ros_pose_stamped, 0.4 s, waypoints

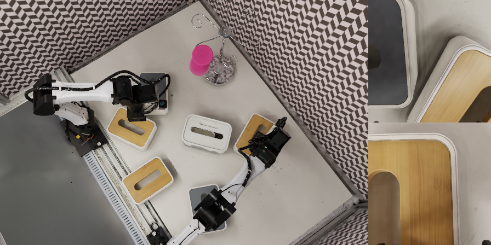R 561 -170 79, 44 20 -88, 42 -91 0, 68. L 215 200 123, 11 -5 -99, -55 -84 -1, 68. Camera 139 -219 1380, 15 22 -96, 83 -56 0
right_pose: {position: {x: 0.5612, y: -0.1704, z: 0.0791}, orientation: {x: -0.946, y: -0.207, z: -0.243, w: 0.051}}
right_gripper: {position: 0.0676}
left_pose: {position: {x: 0.2150, y: 0.2000, z: 0.1229}, orientation: {x: 0.956, y: -0.286, z: 0.061, w: 0.011}}
left_gripper: {position: 0.0676}

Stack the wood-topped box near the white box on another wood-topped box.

right_pose: {position: {x: 0.5642, y: -0.1681, z: 0.0557}, orientation: {x: -0.950, y: -0.203, z: -0.231, w: 0.049}}
right_gripper: {position: 0.0692}
left_pose: {position: {x: 0.2151, y: 0.2000, z: 0.1228}, orientation: {x: 0.956, y: -0.286, z: 0.061, w: 0.011}}
left_gripper: {position: 0.0677}
